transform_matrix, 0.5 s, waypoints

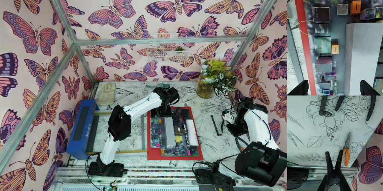R 193 -418 145, -5 -23 -97, 36 -91 19, 19. L 301 -5 129, 14 -2 -99, 4 -100 2, 74. Camera -154 45 885, 63 7 -77, 7 -100 -4
right matrix: 0.933 0.356 -0.055 0.193 0.335 -0.914 -0.227 -0.418 -0.131 0.193 -0.972 0.145; gripper: 0.019
left matrix: 0.990 0.044 0.137 0.301 0.047 -0.999 -0.017 -0.005 0.136 0.023 -0.990 0.129; gripper: 0.074

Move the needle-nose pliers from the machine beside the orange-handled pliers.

right matrix: 0.968 0.125 -0.216 0.187 0.079 -0.975 -0.209 -0.429 -0.236 0.185 -0.954 0.067; gripper: 0.000
left matrix: 0.988 0.058 0.143 0.291 0.057 -0.998 0.012 -0.036 0.143 -0.004 -0.990 0.126
